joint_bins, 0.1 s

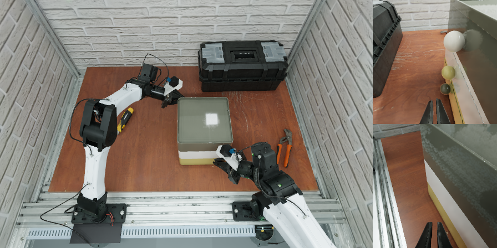R joints 23 22 20 -34 -34 -23, 145 -145 148, 41 78 -48, 89 -47 0, 5. L joints -20 132 105 -28 65 53, 438 -23 138, -9 -93 -34, -99 10 -1, 6. Camera -141 -39 908, 51 1 -86, -1 -100 -2

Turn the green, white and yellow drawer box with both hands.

128 127 128 128 128 129 0 128 128 127 130 129 127 0
